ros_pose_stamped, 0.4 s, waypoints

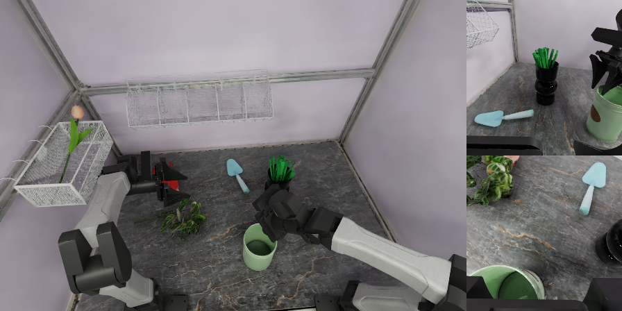R 205 -62 144, 46 45 -76, 70 -71 1, 37. L 317 217 221, 26 -95 -18, -96 -27 2, 74. Camera -96 43 858, 66 1 -75, 0 -100 -2
right_pose: {position: {x: 0.2052, y: -0.0624, z: 0.1438}, orientation: {x: -0.868, y: -0.357, z: -0.320, w: 0.128}}
right_gripper: {position: 0.0365}
left_pose: {position: {x: 0.3170, y: 0.2168, z: 0.2213}, orientation: {x: 0.613, y: -0.460, z: 0.507, w: 0.394}}
left_gripper: {position: 0.0740}

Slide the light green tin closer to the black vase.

right_pose: {position: {x: 0.2049, y: -0.0634, z: 0.1448}, orientation: {x: -0.867, y: -0.355, z: -0.324, w: 0.133}}
right_gripper: {position: 0.0226}
left_pose: {position: {x: 0.3170, y: 0.2167, z: 0.2215}, orientation: {x: 0.613, y: -0.460, z: 0.507, w: 0.393}}
left_gripper: {position: 0.0737}
